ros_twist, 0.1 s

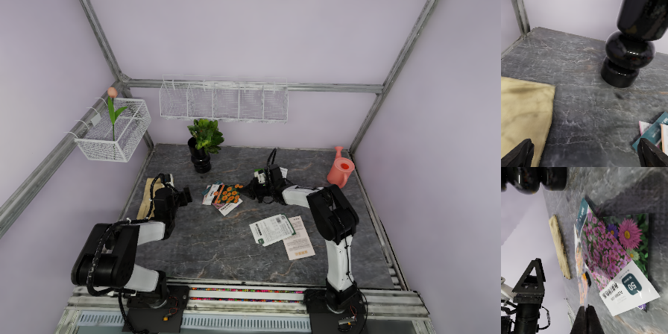R 400 37 80, 22 86 -46, -17 -43 -89, 2. L 384 314 103, 91 12 -39, 17 -98 9, 84. Camera -127 2 867, 65 0 -76, 2 -100 2

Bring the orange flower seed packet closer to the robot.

right_twist: {linear: {x: -0.114, y: -0.142, z: 0.146}, angular: {x: 0.66, y: -0.10, z: -0.93}}
right_gripper: {position: 0.000}
left_twist: {linear: {x: -0.076, y: -0.256, z: 0.110}, angular: {x: -1.30, y: 0.01, z: -0.51}}
left_gripper: {position: 0.056}
